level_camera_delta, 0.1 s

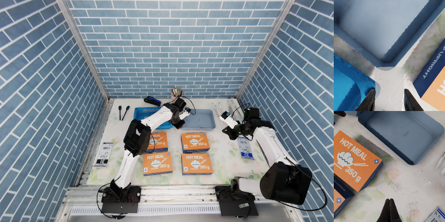R 350 704 437, -37 82 43, 76 0 65, 0. L 87 780 535, 28 93 23, 61 1 -79, 38. Camera 876, 0 76 65, 100 -1 0

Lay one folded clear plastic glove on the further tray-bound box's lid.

R500500500500500500500 L530491474499518499493
